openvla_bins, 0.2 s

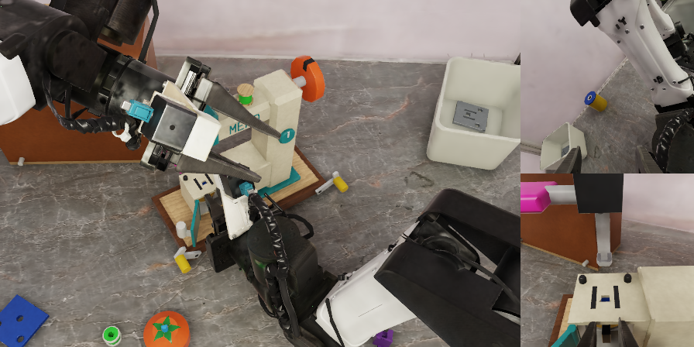R -61 37 703, -52 -57 63, 85 -39 35, 16. L -4 -21 463, 90 42 10, -43 90 12, 38. Camera 681, 4 -59 -81

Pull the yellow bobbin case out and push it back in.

125 124 130 128 128 129 45 128 128 128 128 128 128 106
